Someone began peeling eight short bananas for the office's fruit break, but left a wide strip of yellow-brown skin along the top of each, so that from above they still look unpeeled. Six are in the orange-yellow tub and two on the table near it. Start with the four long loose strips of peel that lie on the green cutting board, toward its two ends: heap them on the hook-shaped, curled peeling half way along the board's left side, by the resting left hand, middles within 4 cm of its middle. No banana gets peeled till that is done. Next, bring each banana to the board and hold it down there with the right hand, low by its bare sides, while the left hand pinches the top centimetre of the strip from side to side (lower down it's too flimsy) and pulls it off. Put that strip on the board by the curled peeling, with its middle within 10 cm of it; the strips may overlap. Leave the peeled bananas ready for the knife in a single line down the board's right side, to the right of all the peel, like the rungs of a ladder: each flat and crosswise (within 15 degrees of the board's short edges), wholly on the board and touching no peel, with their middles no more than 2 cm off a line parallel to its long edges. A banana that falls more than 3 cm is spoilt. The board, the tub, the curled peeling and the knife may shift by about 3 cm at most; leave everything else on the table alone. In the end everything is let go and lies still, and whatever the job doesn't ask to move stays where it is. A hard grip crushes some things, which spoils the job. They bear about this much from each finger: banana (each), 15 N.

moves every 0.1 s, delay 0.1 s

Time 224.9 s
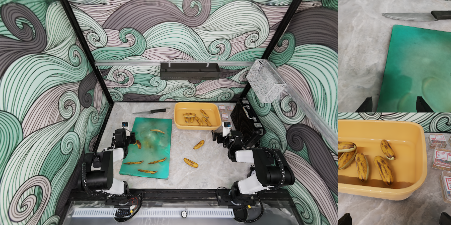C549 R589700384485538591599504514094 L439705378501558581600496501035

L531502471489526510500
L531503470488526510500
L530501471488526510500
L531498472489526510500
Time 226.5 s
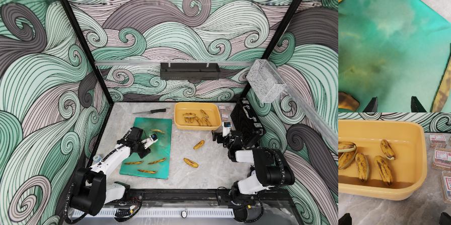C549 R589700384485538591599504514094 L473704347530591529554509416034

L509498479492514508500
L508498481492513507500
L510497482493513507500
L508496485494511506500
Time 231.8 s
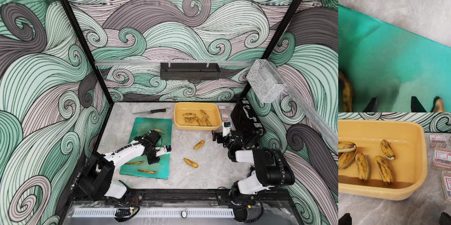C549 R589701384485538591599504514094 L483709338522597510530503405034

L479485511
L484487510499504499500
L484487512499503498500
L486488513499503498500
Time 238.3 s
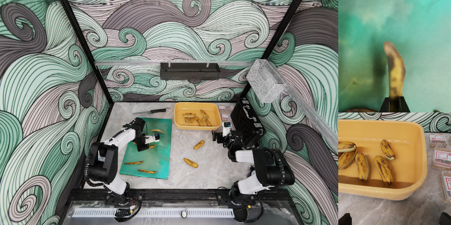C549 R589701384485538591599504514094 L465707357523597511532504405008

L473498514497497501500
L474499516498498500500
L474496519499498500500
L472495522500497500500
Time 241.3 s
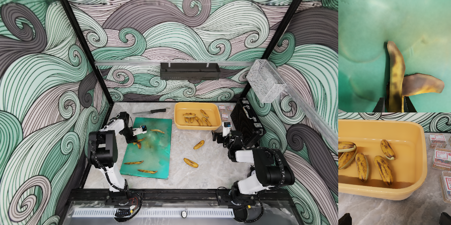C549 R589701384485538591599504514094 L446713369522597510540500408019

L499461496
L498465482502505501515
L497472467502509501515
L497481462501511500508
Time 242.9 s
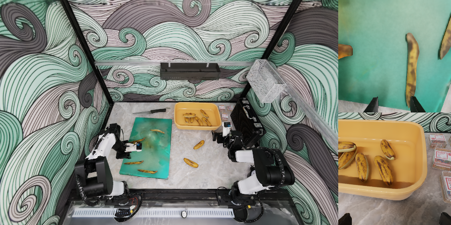C549 R589701384485538591599504514094 L443704338524597504510501401033

L500496484500503500500
L500495484500503500500
L500495485500503500500
L500496487500503500500
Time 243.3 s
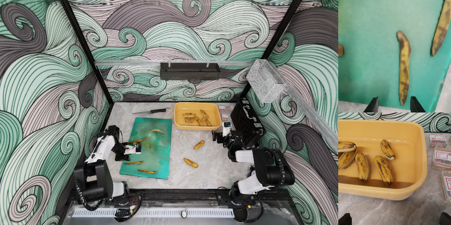C549 R589701384485538591599504514094 L443704335525597504507502400033

L501496489
L501496492
L501496493
L501496494
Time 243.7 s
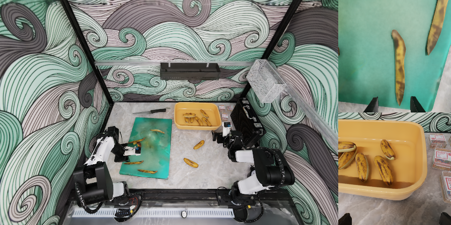C549 R589701384485538591599504514094 L443704334525597503506502400033

L501496494
L501496495
L501498496
L500499497
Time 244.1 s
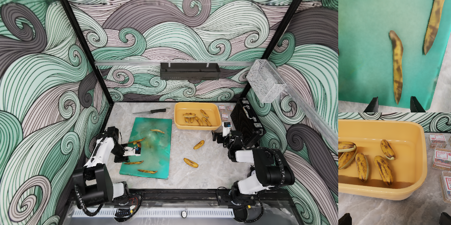C549 R589701384485538591599504514094 L443703333525597503505502400033

hold
hold
hold
hold
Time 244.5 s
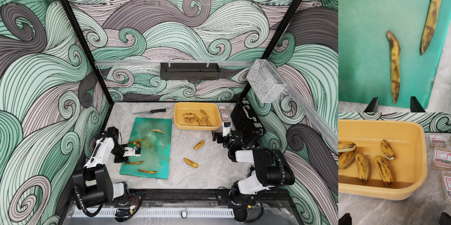C549 R589701384485538591599504514094 L443703332525597503505501400033

L504508501
L508516500500499500500
L511522502
L510522506502497501500
L508519510503496501500
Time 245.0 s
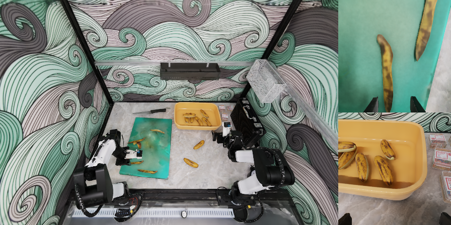C549 R589701384485538591599504514094 L446708330525597500505498400033

L505517511503496501500
L503515511503497501500
L502514510502498500500
L501511509
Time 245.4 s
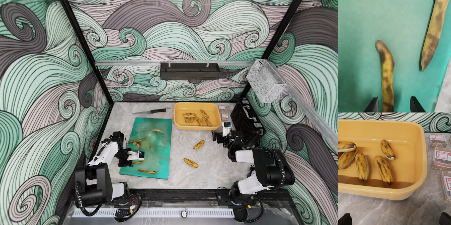C549 R589701384485538591599504514094 L447713330525597501507500400033

L501510508
L501510508
L501511506
L502511506
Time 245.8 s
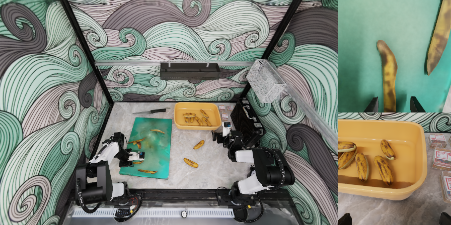C549 R589701384485538591599504514094 L447715331525597502507500400033

L501508506
L501505507
L501503506
L502503505
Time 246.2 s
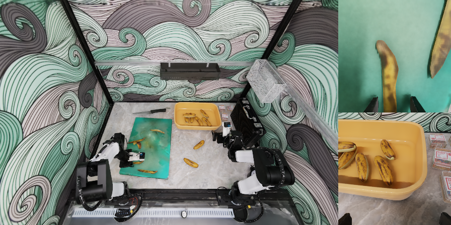C549 R589701384485538591599504514094 L447716331525597502507501400033

L502503505
L502503505
L501503504
L501501503
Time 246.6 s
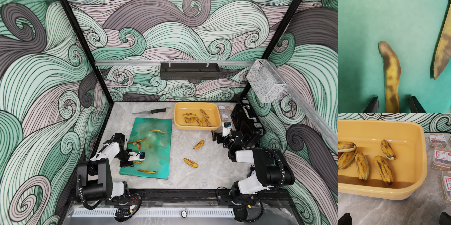C549 R589701384485538591599504514094 L447717332525597502508501400033

hold
hold
hold
L500500500500500500473
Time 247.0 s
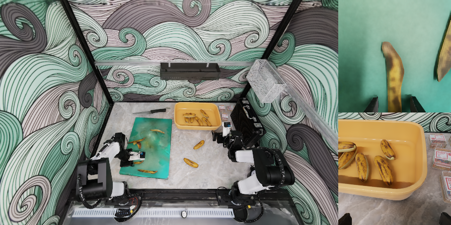C549 R589701384485538591599504514094 L447717332525597503508501400033

L500500500500500500473
L500500500500500500486
hold
hold
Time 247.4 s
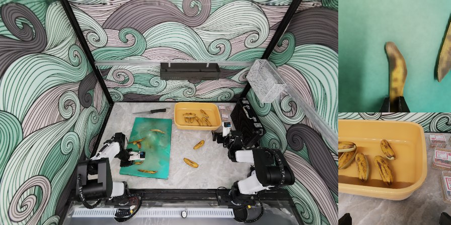C549 R589701384485538591599504514094 L447717332525597503508501400008

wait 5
L500490500
L500480500
L500467509500494500500
L500457520501488500500
L501466531501486500500
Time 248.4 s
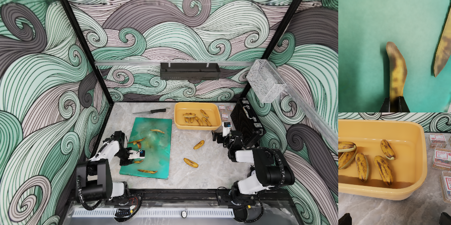C549 R589701384485538591599504514094 L447710335524597505512502401008

L501480536499486500500
L501493538497486500500
L500498529497489500500
L499496534500489501500
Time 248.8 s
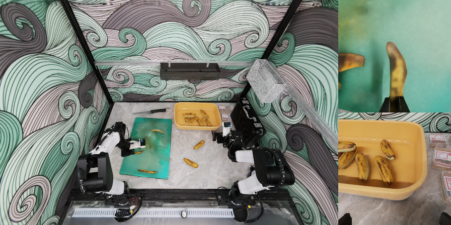C549 R589701384485538591599504514094 L448707346524597505524499403008

L498495539502489501500
L498495543503489501500
L498496539503490501500
L498500531503491501500
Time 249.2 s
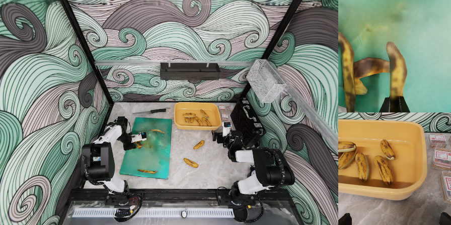C549 R589701384485538591599504514094 L448707356524597507533499406008

L498503526503493502500
L497505522502494502500
L497504521503495502500
L496503518504497502500
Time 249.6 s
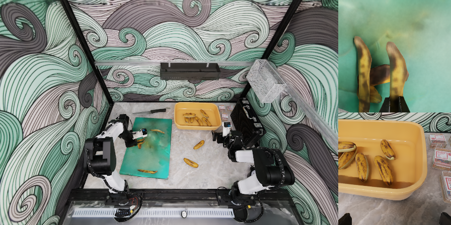C549 R589701384485538591599504514094 L449709361524597507539497408008

L496503514504498502500
L496505512503499502500
L496507510503499502500
L496508508502499502500
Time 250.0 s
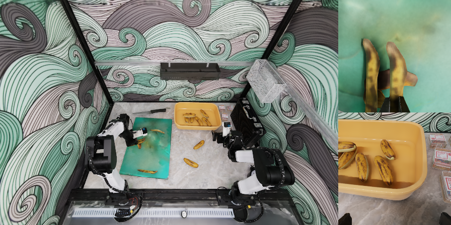C549 R589701384485538591599504514094 L448711363524597509540499408008

L497505506502500502500
L497504504
L497504502
L497503502
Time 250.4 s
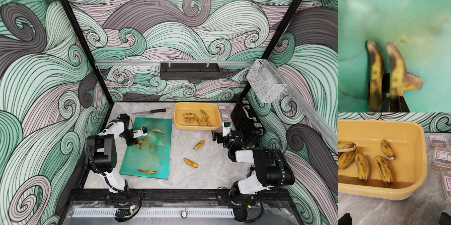C549 R589701384485538591599504514094 L448711364524597510540500408008

L497503502
L497503502
L497503501
L497502501
L497501500
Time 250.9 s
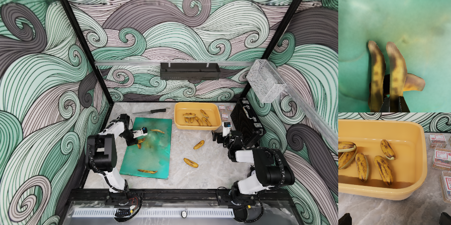C549 R589701384485538591599504514094 L448712365523597511540500408008

L498501500
hold
L499500500500500501512
L500500500500500500512
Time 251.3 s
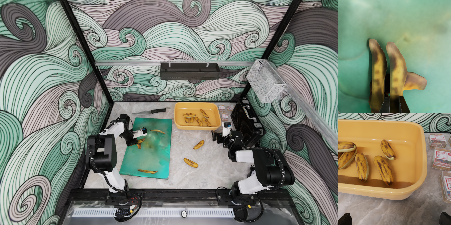C549 R589701384485538591599504514094 L448712365522597511540501408010

L500500500500500500509
hold
hold
hold
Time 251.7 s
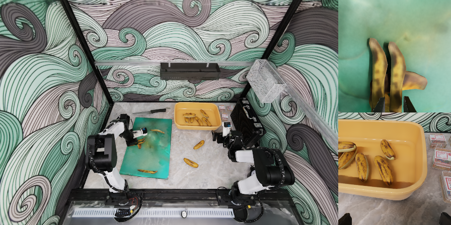C549 R589701384485538591599504514094 L447712365522597511540501408018

L500491500
L500482500
L502471497
L503461496
L508465483502506500515
L513473469502511500515
